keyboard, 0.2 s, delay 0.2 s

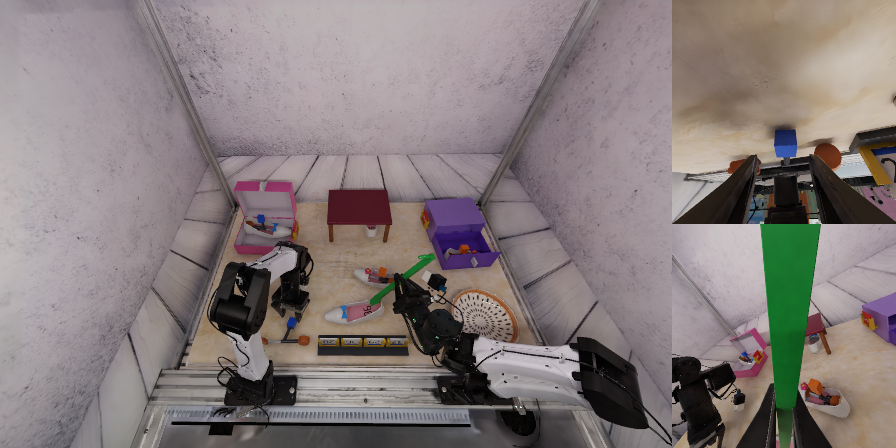R 169 677 378, -28 0 96, 85 47 25, 13. L -165 859 346, -8 92 -39, 95 -5 -31, 51. Camera 902, -2 76 65, 100 2 0

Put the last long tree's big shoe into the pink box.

R> x13 L> a2 f4 s4 x1
